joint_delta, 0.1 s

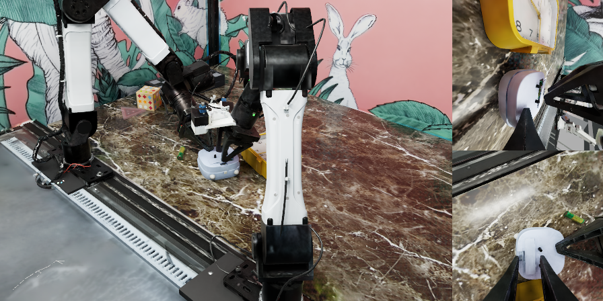R joints 46 115 86 -60 -26 -108, 211 22 64, -31 31 -90, 46 87 14, 30. L joints -17 97 43 -22 54 -10, 225 87 49, -13 -81 -57, -20 -54 82, 0. Camera -406 -567 579, 62 59 -51, 69 -73 0

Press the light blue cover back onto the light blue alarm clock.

R499505505497501497501 L500505501492484504500
